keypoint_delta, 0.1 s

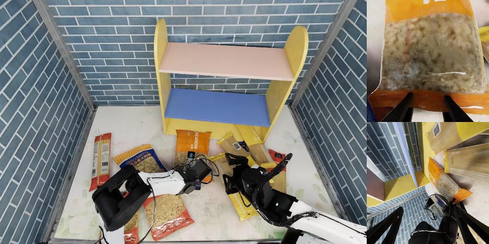R 161 719 382, -37 40 83, -4 89 -45, 92. L 20 868 404, 5 85 53, 99 2 -12, 44. Camera 882, 0 77 64, 100 1 0

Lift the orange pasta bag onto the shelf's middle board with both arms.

R500500500 L504498516507499499498500501
